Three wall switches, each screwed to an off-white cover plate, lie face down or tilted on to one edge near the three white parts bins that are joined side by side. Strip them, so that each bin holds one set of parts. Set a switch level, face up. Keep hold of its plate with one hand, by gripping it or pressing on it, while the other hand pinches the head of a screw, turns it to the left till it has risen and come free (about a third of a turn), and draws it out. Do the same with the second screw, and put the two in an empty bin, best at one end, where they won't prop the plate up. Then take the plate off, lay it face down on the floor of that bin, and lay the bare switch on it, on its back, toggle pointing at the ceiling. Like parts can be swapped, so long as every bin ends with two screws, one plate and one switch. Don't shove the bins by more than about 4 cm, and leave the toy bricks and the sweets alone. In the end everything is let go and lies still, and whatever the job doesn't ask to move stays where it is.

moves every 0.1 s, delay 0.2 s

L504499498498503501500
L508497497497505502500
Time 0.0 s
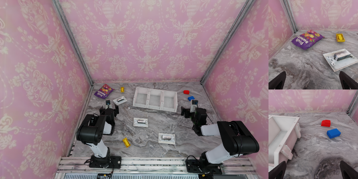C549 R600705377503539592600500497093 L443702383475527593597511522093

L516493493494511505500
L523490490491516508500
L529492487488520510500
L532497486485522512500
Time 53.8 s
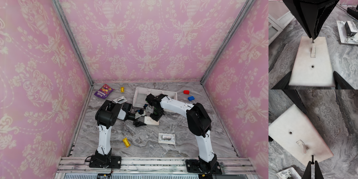C549 R535716356502600498564500577005 L518721357593536491492498400070

R500498501
R500495501501500501495
R500489502503499502495
R500483503504499503495
R503476514506495506495
R507473524507492507495
R507481522506493505495
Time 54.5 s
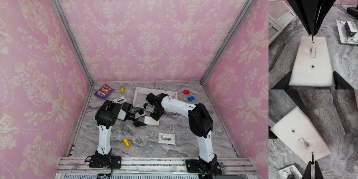C549 R535713356499600501563500578005 L518721357593536491492498400070

R504482526506490506495
R498483528507485508495
R496486525506486507495
R492487528507484508495
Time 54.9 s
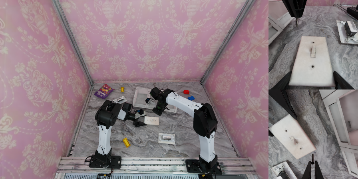C549 R538705364493599509558497581005 L518721357593536491492498400070

R489489531508482510495
R486491537510479511495
R486497540509480511495
R489507531506484508495
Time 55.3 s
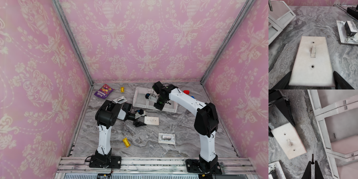C549 R537697373483597516546493589005 L518721357593536491492498400070

R491516526503487506495
R494520522501489505495
R494519524502491505495
R495518523502492504495
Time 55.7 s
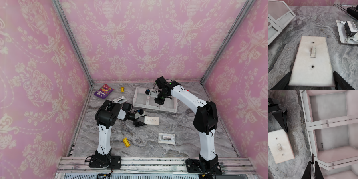C549 R535694383473594520533489594005 L518721357593536491492498400070

R495517519501493504495
R494516515500495504495
R495516513500496503495
R496517512500497503495
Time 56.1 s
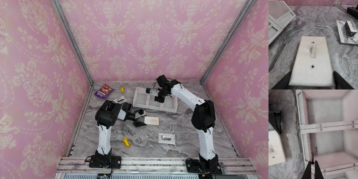C549 R536695388469593522528487595005 L518721357593536491492498400070

R496517513500497503495
R496518514499497503495
R496518514499497503495
R496518510499497502495
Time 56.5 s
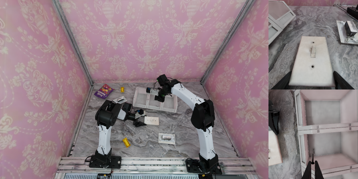C549 R536696390468592522526486596005 L518721357593536491492498400070

R496518506498498502495
R495516505498499502495
R495516505
R495516505
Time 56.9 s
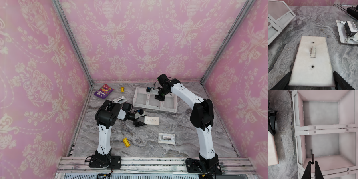C549 R536696392467592522524485596005 L518721357593536491492498400070

R495516505
R496515504
R498509503
R499502502
